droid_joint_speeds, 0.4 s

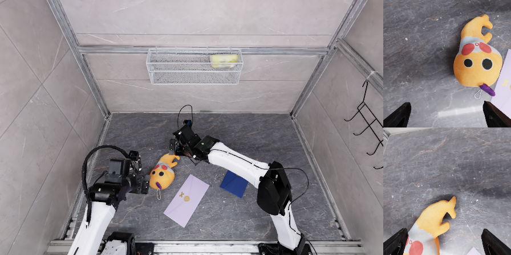R joints 51 123 109 -36 14 40, 392 107 159, 58 33 -75, 17 -94 -28, 90. L joints -4 50 43 -50 1 4, 235 282 156, 56 -7 -83, -14 -99 -2, 89. Camera -112 65 905, 64 0 -77, 0 -100 1

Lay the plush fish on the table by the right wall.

[0.09, 0.78, 1.42, -0.71, -0.12, 0.14, 0.00, 0.00, 0.01, -0.01, 0.01, 0.00, 0.00, 0.00]
